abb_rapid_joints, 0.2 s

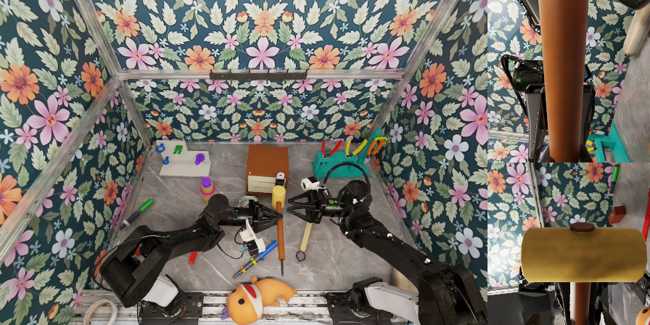R joints 15 68 31 32 -71 92, 232 -81 253, 7 100 -4, -10 -4 -99, 41. L joints -39 84 33 59 54 79, 194 -34 244, -7 -100 6, -10 -5 -99, 17. Camera -119 66 889, 64 1 -77, 0 -100 -1
T_ROB_R: MoveAbsJ [15.4,67.6,31.4,32.1,-70.5,91.6], vmax, fine, tool0;
T_ROB_R: g_MoveTo 41.1;
T_ROB_L: MoveAbsJ [-39.5,84.3,32.8,59.0,54.0,78.5], vmax, fine, tool0;
T_ROB_L: g_MoveTo 16.6;

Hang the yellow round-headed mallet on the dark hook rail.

T_ROB_R: MoveAbsJ [12.7,66.1,29.9,29.4,-73.8,89.2], vmax, fine, tool0;
T_ROB_R: g_MoveTo 41.3;
T_ROB_L: MoveAbsJ [-39.4,83.9,32.8,58.9,54.1,78.5], vmax, fine, tool0;
T_ROB_L: g_MoveTo 0.0;
